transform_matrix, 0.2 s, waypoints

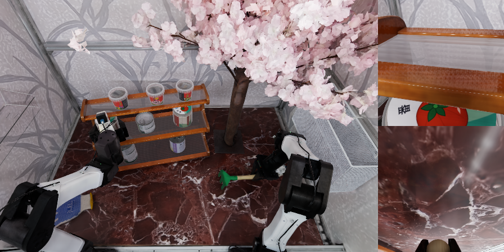R 286 -330 65, -7 42 -91, -99 -15 1, 20. L 438 267 234, 92 38 -8, 38 -93 -1, 84. Camera -112 -58 887, 63 0 -77, -1 -100 0
right matrix: 0.135 -0.988 -0.069 0.286 -0.895 -0.152 0.419 -0.330 -0.425 0.005 -0.905 0.065; gripper: 0.020
left matrix: 0.076 0.376 0.923 0.438 0.023 -0.927 0.376 0.267 0.997 -0.008 -0.079 0.234; gripper: 0.084

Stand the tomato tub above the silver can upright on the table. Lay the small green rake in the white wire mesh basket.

right matrix: 0.262 -0.964 -0.046 0.285 -0.893 -0.260 0.366 -0.328 -0.365 -0.055 -0.929 0.078; gripper: 0.015
left matrix: 0.075 0.376 0.924 0.429 0.023 -0.927 0.376 0.263 0.997 -0.007 -0.078 0.235; gripper: 0.078
